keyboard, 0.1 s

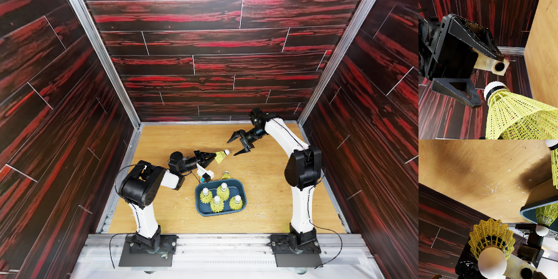R 103 683 502, -76 63 -14, 44 35 -83, 63. L 9 697 466, 93 -4 36, 6 100 -3, 4. Camera 884, -2 77 63, 100 2 0

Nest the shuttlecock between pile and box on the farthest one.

R> a2 f5 s4 k1 l1 x5 L> x4
